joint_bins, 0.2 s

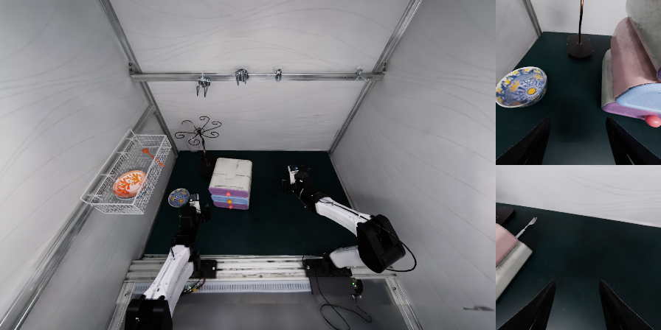R joints 24 82 44 4 10 6, 390 -164 159, 82 17 -55, 20 -98 1, 64. L joints -3 40 9 1 -6 -3, 268 309 102, 86 6 -51, 7 -100 0, 74. Camera -111 63 903, 64 -1 -77, -1 -100 0

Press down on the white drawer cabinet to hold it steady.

140 139 175 84 111 116 72 69 124 130 116 93 99 135
